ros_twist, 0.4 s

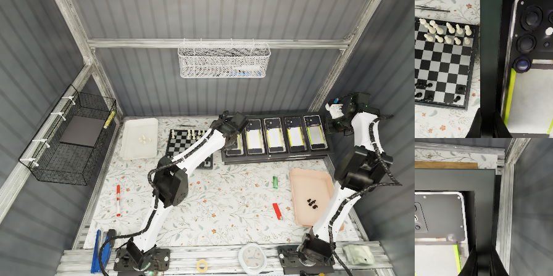R 498 -512 178, 52 1 -86, 5 -100 2, 15. L 428 -15 159, 51 2 -86, 6 -100 1, 15. Camera -120 68 883, 63 -2 -78, -2 -100 0

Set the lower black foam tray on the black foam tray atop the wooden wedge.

right_twist: {linear: {x: 0.052, y: -0.041, z: -0.056}, angular: {x: 0.00, y: 0.00, z: 0.01}}
right_gripper: {position: 0.000}
left_twist: {linear: {x: 0.052, y: -0.043, z: -0.055}, angular: {x: 0.00, y: 0.01, z: -0.01}}
left_gripper: {position: 0.000}
